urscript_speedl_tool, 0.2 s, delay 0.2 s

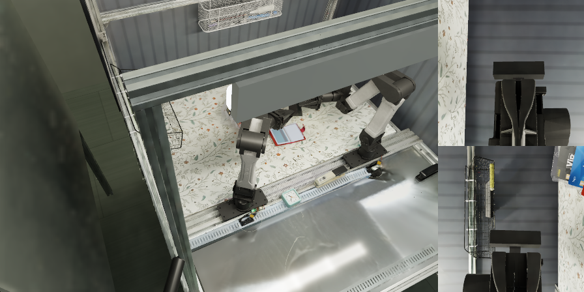R 357 992 961, -100 2 -9, 2 100 -2, 0. L 307 996 911, 68 4 73, 1 -100 4, 24. Camera 1173, 0 80 60, 100 0 0

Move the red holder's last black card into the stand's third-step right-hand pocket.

speedl(in_tool([0.000, 0.000, 0.000, 0.00, 0.00, 0.00]), a=5) # right
rq_move(255) # right
speedl(in_tool([0.000, 0.000, 0.000, 0.00, 0.00, 0.00]), a=5) # left
rq_move(168) # left
